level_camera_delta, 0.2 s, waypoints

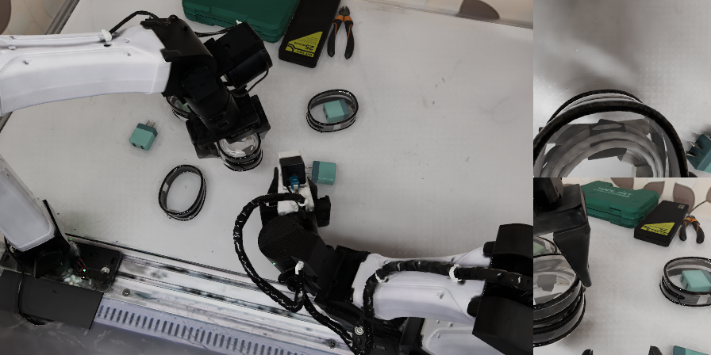R 32 588 284, -11 23 97, 99 -5 13, 28. L -52 607 356, 21 97 8, 92 -22 33, 78. Camera 698, 0 90 43, 100 0 0

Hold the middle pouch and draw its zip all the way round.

R466491492508502505501 L488486524502479503489
